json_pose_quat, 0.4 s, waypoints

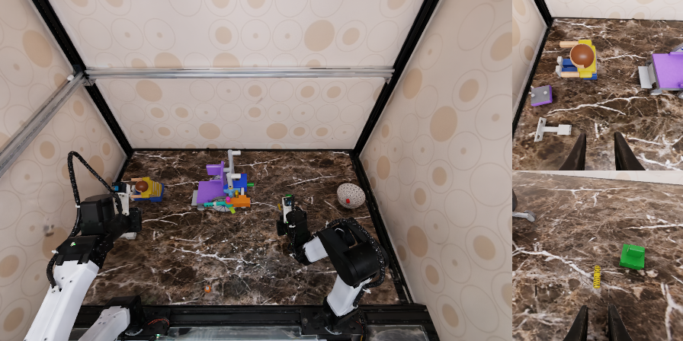R 364 -178 35, 85 17 -50, 20 -98 0, 20. L 276 324 209, 75 4 -66, 6 -100 0, 27. Camera -109 -58 888, 64 -1 -77, 0 -100 1
{"right": {"position": [0.364, -0.178, 0.035], "rotation": [0.049, -0.862, -0.089, -0.497], "gripper": 0.020}, "left": {"position": [0.276, 0.324, 0.209], "rotation": [0.011, -0.910, -0.026, -0.415], "gripper": 0.027}}

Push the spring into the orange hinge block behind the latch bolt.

{"right": {"position": [0.402, -0.169, 0.013], "rotation": [0.043, -0.871, -0.081, -0.482], "gripper": 0.021}}
